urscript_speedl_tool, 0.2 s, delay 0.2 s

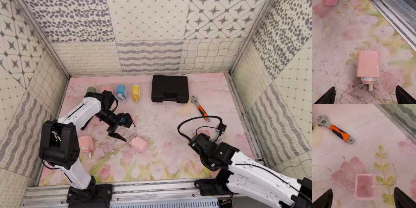R 278 780 303, 34 66 67, 89 0 -46, 83. L -130 766 336, 66 69 -29, -45 6 -89, 80. Camera 906, 0 84 55, 100 0 0

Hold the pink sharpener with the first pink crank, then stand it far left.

speedl(in_tool([-0.020, -0.008, 0.014, 0.00, -0.02, 0.00]), a=5) # right
rq_move(28) # right
speedl(in_tool([-0.011, 0.001, 0.026, -0.03, 0.03, -0.04]), a=5) # left
rq_move(38) # left
